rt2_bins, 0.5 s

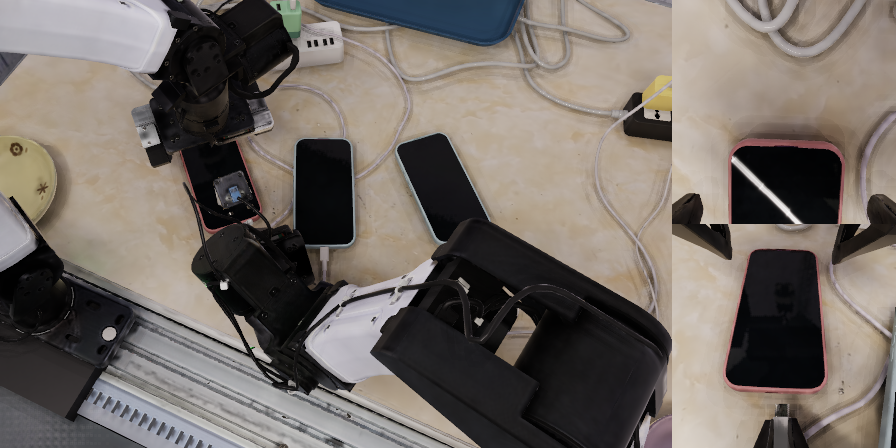R 162 132 29, 56 60 -57, 73 -69 0, 9. L 264 241 39, 20 26 -94, 72 -69 -4, 93. Camera -88 -94 702, 41 18 -89, 40 -91 0

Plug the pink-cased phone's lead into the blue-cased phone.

0 144 74 152 128 129 122 255 137 106 156 128 128 127 0
